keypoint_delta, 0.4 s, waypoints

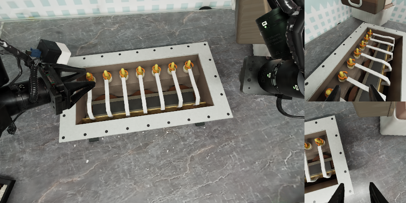R 218 360 229, 7 84 54, 100 -3 -9, 38. L -155 401 245, 74 39 55, 60 -1 -80, 41. Camera 565, 1 91 42, 100 -1 0

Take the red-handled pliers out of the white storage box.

R546486504525486524514487511 L500500500502501496497501504
